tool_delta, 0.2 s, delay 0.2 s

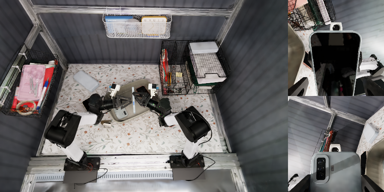R -37 785 458, -88 -14 44, 1 95 32, 74. L -71 795 426, 98 -4 18, 2 -94 -33, 88. Camera 992, 2 87 50, 100 -2 0

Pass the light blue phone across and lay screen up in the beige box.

R500500500500500500459 L499497504500505499501
